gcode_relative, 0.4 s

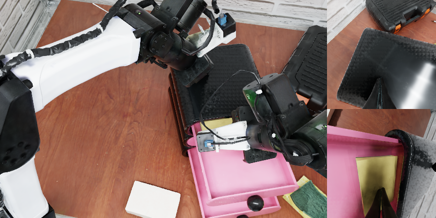R 256 -69 160, 46 34 -82, 77 30 56, 0. L 368 15 201, 37 -50 -79, -80 -60 0, 0. Camera -101 24 766, 53 9 -84, 18 -98 1

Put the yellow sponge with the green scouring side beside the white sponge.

T1 G91 G1 X-13.3 Y-5.5 Z-0.7 A0.1 B-0.2 C-0.1 S0.0
T2 G91 G1 X-0.6 Y0.0 Z-0.4 A-0.3 B0.0 C0.3 S0.0
